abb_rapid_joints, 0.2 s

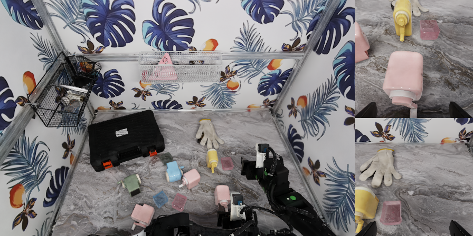R joints 16 45 27 -9 14 7, 298 -263 179, 89 0 -45, 0 -100 0, 79. L joints -91 136 110 -63 -59 -91, 142 -156 89, 86 0 -51, 1 -100 2, 78. Camera -96 56 872, 67 -1 -74, -2 -100 0
T_ROB_R: MoveAbsJ [16.1,45.1,27.4,-9.0,14.3,6.9], vmax, fine, tool0;
T_ROB_R: g_MoveTo 79.5;
T_ROB_L: MoveAbsJ [-91.3,136.4,110.3,-63.3,-59.3,-90.7], vmax, fine, tool0;
T_ROB_L: g_MoveTo 78.5;

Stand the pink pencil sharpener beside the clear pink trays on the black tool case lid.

T_ROB_R: g_MoveTo 80.0;
T_ROB_L: MoveAbsJ [-91.2,137.9,112.0,-65.3,-59.3,-91.3], vmax, fine, tool0;
T_ROB_L: g_MoveTo 78.7;
